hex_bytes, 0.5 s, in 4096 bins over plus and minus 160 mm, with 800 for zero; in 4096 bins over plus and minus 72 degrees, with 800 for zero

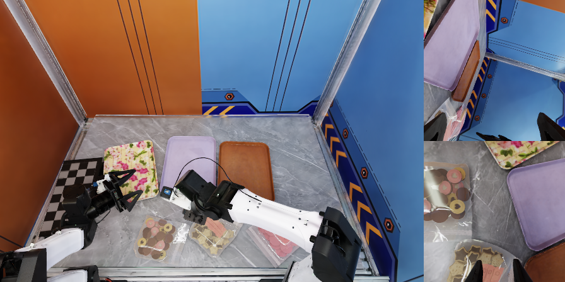R -72 733 348, -38 85 37, 28 -27 92, 31. L -263 727 427, 71 13 69, -7 -96 26, 94. Camera 881, 0 77 64, 100 1 0

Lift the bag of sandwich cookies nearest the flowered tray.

8425F274E8797C76F4AE47C97F97F57FA7DE7BE000
